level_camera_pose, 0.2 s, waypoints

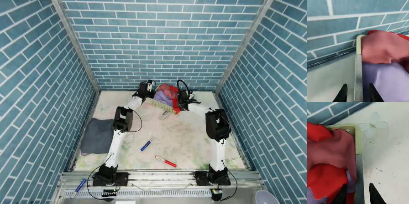R 273 808 656, 27 72 64, 88 10 -47, 34. L 14 801 780, 50 49 71, 86 -20 -46, 35. Camera 895, 1 77 64, 100 -2 0
R568702414527572564588510453034 L503700445550549571586480454035

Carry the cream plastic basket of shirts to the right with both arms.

R569705414525573563588510454034 L503705445548551571587479456029
